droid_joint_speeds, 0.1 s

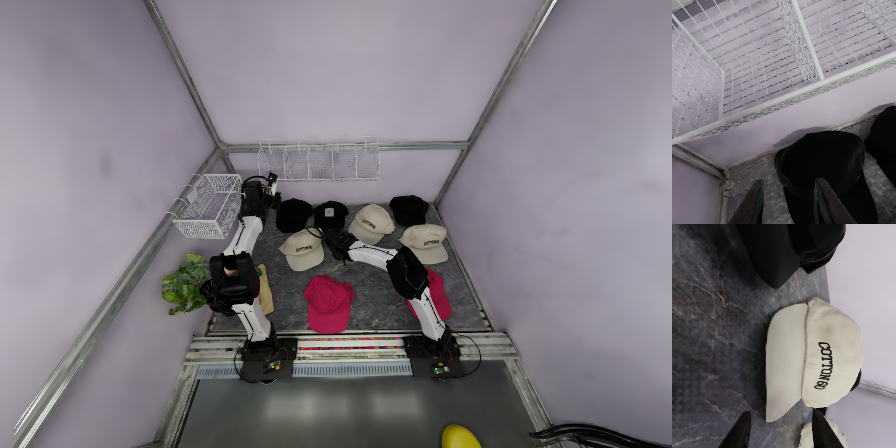R joints 47 129 97 -27 50 -30, 450 -16 80, 78 -30 -55, 47 -32 83, 42. L joints 5 107 92 -6 10 23, 573 328 273, 93 -9 -36, -21 -93 -31, 31. Camera -104 60 872, 63 -1 -77, -2 -100 0

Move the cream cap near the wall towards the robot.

[-0.08, 0.02, -0.11, 0.04, 0.04, -0.02, 0.55, 0.00, 0.00, 0.00, 0.00, 0.00, 0.00, 0.66]
